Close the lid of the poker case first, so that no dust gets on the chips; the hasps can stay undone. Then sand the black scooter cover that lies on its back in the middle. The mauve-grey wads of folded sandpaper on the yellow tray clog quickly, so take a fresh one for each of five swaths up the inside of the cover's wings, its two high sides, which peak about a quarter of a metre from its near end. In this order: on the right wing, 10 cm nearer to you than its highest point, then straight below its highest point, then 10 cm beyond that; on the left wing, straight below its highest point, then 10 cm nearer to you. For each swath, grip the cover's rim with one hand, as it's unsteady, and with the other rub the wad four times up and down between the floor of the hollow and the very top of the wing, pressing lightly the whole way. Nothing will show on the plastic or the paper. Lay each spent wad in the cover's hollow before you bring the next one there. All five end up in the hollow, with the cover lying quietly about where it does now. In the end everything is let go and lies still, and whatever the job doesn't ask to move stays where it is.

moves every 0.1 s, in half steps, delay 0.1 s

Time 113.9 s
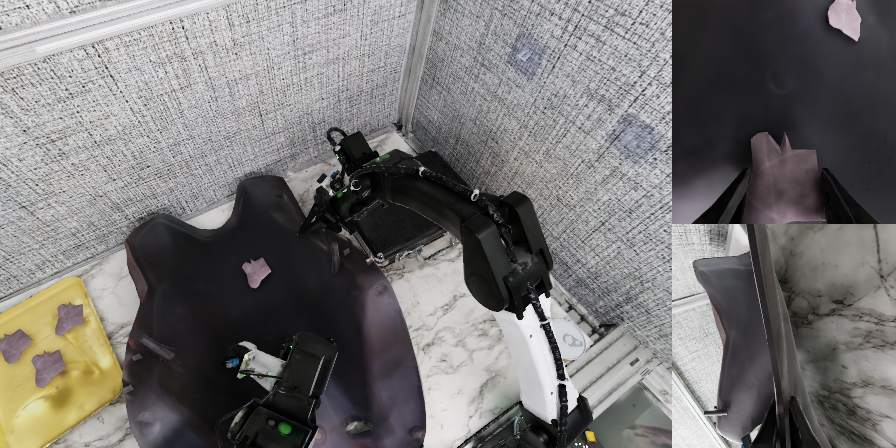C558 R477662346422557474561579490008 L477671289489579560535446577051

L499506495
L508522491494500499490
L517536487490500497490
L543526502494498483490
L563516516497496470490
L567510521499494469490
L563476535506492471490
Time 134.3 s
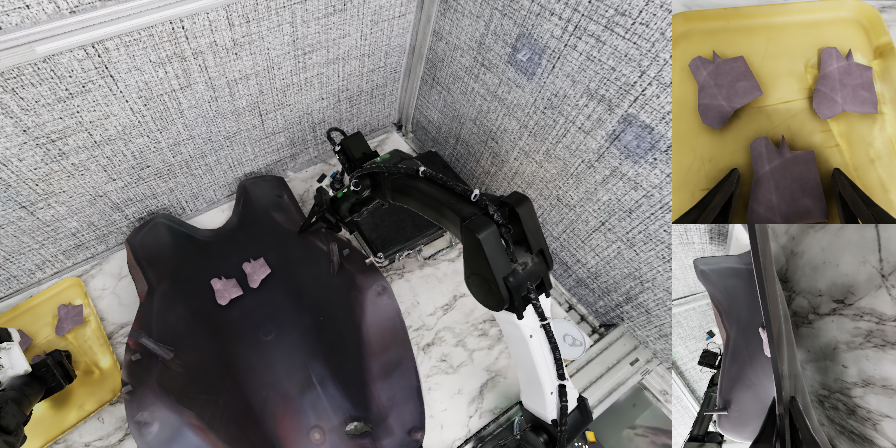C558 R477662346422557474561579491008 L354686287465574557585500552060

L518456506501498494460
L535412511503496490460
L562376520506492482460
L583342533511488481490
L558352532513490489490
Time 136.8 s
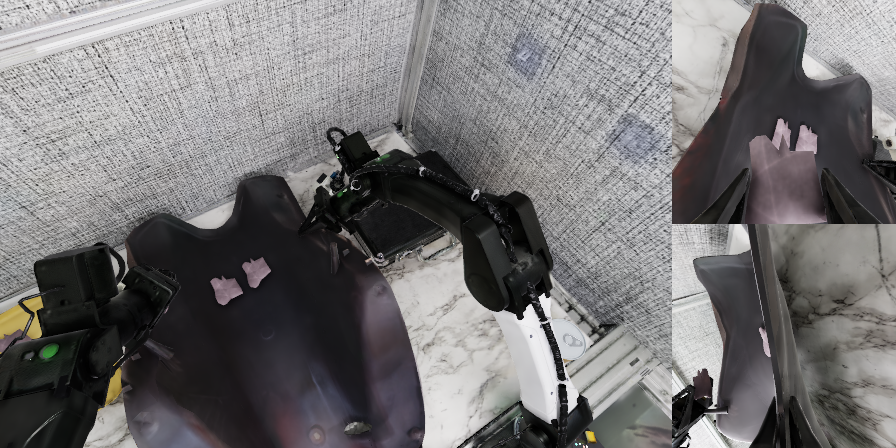C558 R477662346422557474561579491008 L425639308492578563556452567052

L569484506505486480490
L554486504505488484490
L556504503501488482490
L556522503499488483490
L561536506498486480490
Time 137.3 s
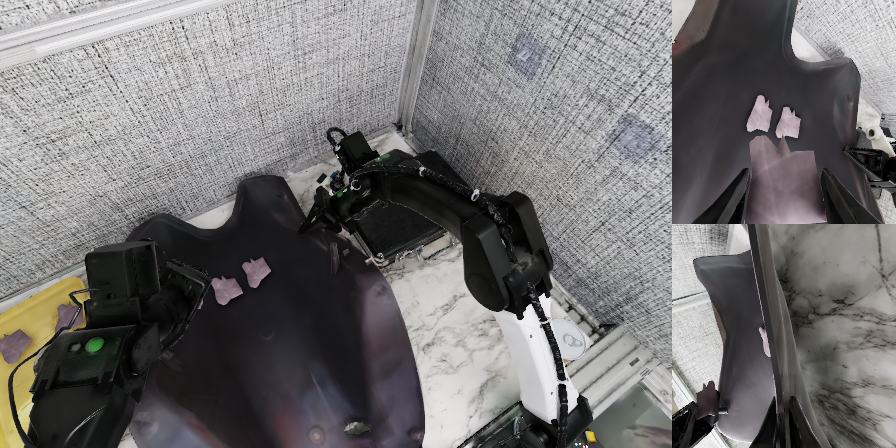C558 R477662346422557474561579491008 L438641309497578562547446570052

L552532507497490485490
L550538509497490485490
L549542508496488484490
L558550508497488482490
L550540506496490486490
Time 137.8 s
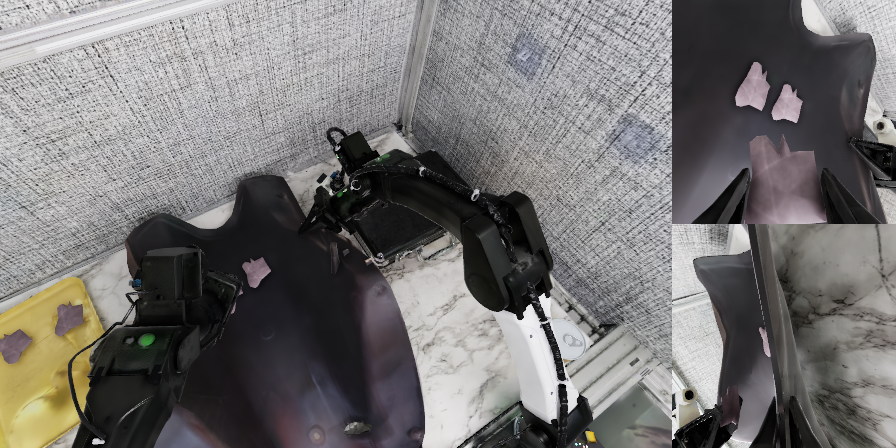C558 R477662346422557474561579491008 L449650310502581559538445574052

L548544505496490486490
L543542507498490487490
L538544506498490487490
L536542505497490489490
L525526505499492490490
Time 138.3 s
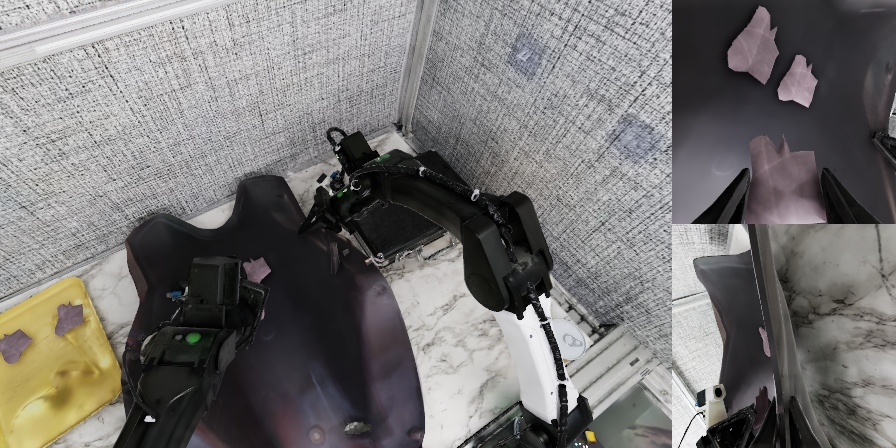C558 R477662346422557474561579491008 L459661310506583556530445578052

L516518505501494494490
L509516505503494495490
L510518503
L512520503
L512516503
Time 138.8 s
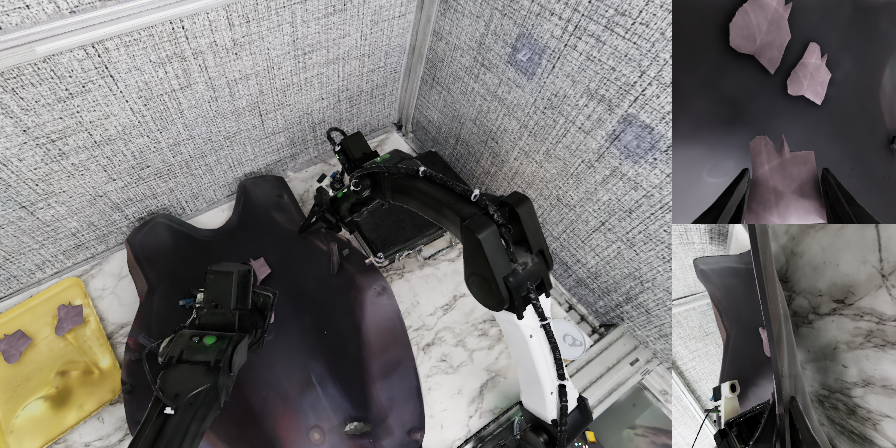C558 R477662346422557474561579491008 L461666310507583556526445579052

L510512503499498497490
L508512502
L506514501
L507510500
L505506499
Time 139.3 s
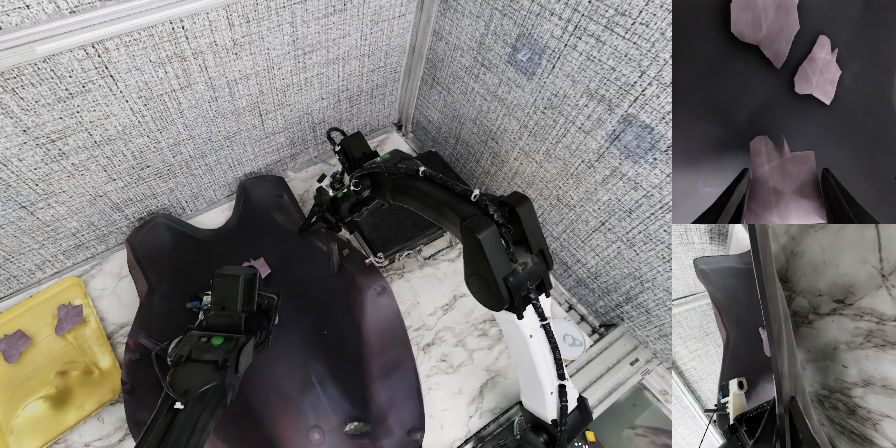C558 R477662346422557474561579491008 L462670311508583555525444579051

L505500499
L504498500
L503498499
hold
hold
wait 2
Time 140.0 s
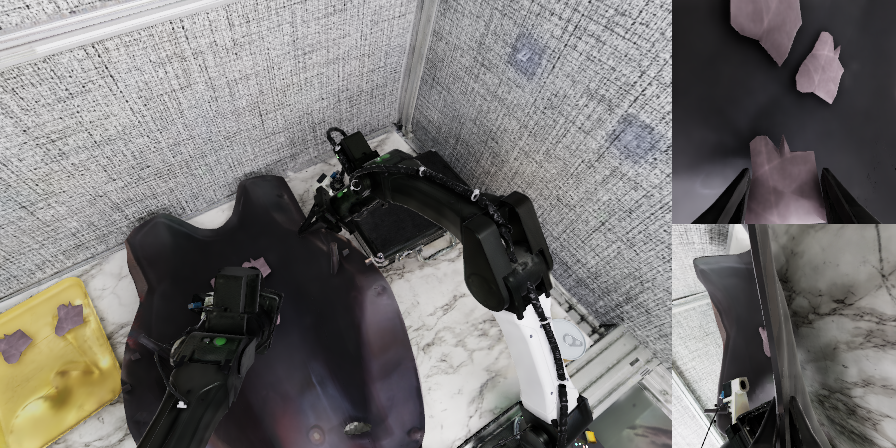C558 R477662346422557474561579491008 L463670311508583556524444579051

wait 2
L506512497497502498490
L517526494495504497490
L544520505496508486490
L569506517501512475490
L568500519502512473490
L578488525505514475490
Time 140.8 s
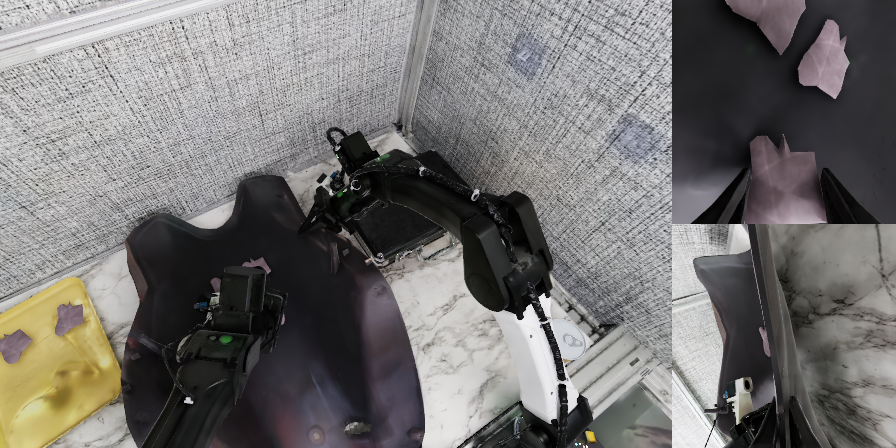C558 R477662346422557474561579490008 L466672312511583555523444580051

L587478530509518477490
L595450540517524480490
L593426543524526484490
L574412539527526490490
L564404538530526497490
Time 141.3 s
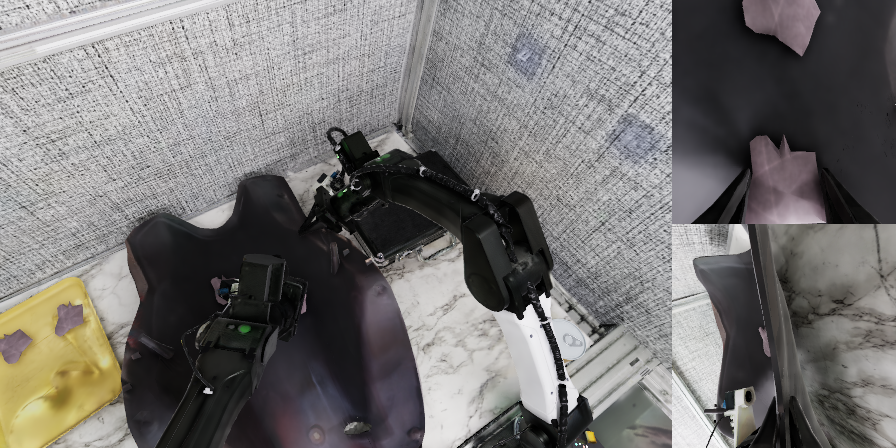C558 R477662346422557474561579490008 L477667317521579558524438575051

L555406533530528504490
L555406528530530508490
L554402527531532514490
L552398526534534518490
L552410522531534523490
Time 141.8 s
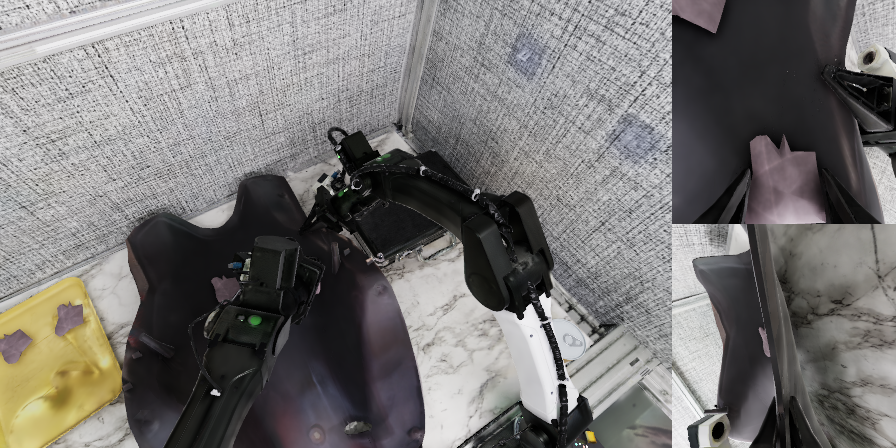C558 R477662346422557474561579490008 L484654322525572565536431563051

L550422518529534526490
L548432517527532530490
L545442518526530531490
L543452521524528535490
L547460523524530538490
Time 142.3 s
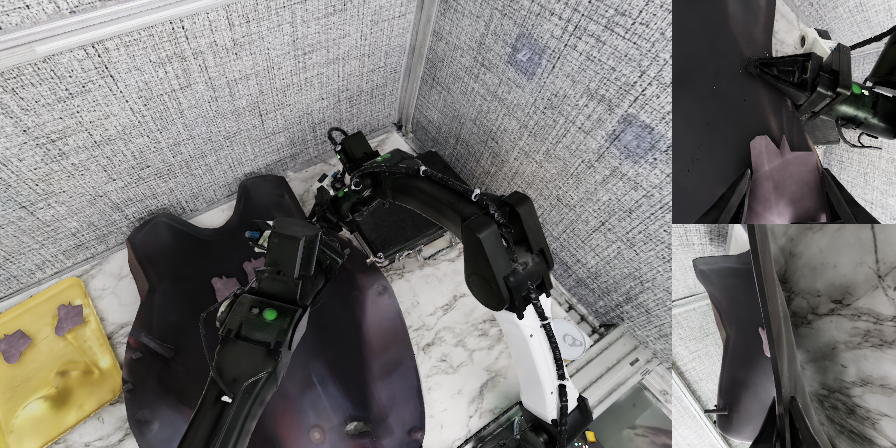C558 R477662346422557474561579490008 L491642326524566571556431545051

L543462525525528540490
L542462527526528543490
L502468520516518535490
L460472513506506529490
L442480508499498521490
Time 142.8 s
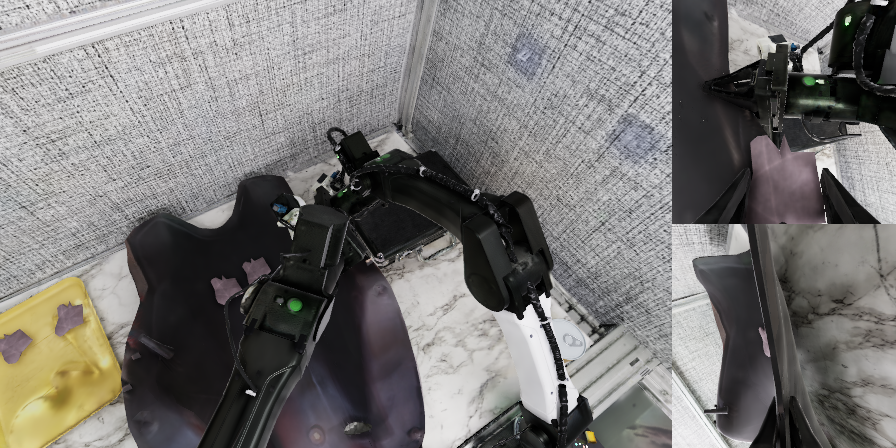C558 R477662346422557474561579490008 L496637330520563575575441529051

R502500504 L448504497491492516490
R504500505 L459530490484488511490
R506500506 L482554483481492509490
R506500506 L498562480480496507490
R504500505 L492558479489488491490
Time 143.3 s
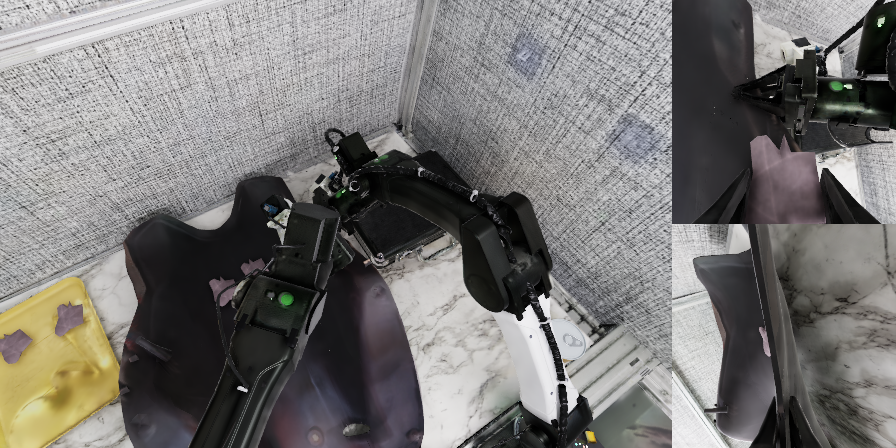C558 R476662345422557474561579491008 L490640328511570571578450536051

R503500502 L484558472497478477490
L480558467503472467490
L476564465501470463490
L475570467497472461490
L478572471496472460490
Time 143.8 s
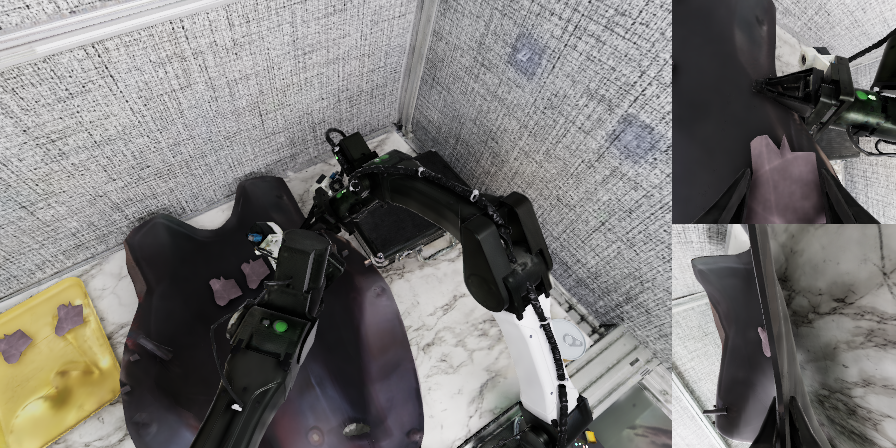C558 R477662345422557474561579491007 L487645325511563577563436544051

L473586468491474464490
L471590467489474468490
L475590464484478472490
L500500500500500500490
L500500500500500500490
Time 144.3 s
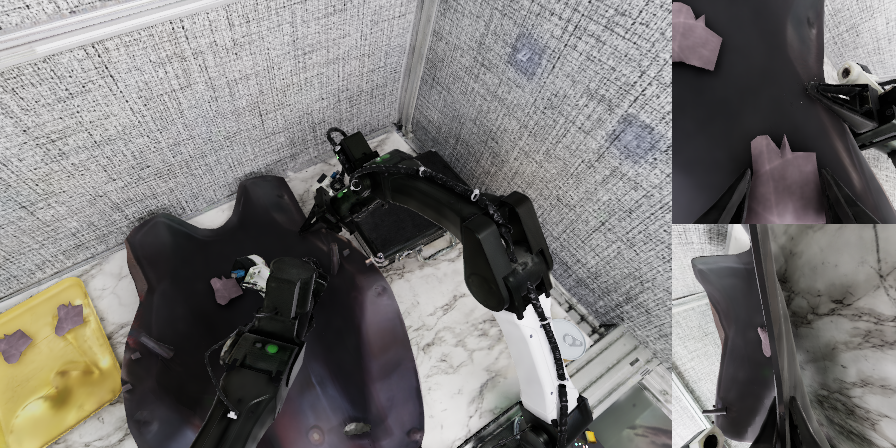C558 R477662346422557474561579491007 L481657322507563578544428554051

L504490505499504506490
L505492503
L502494504
L504492505
L504492505
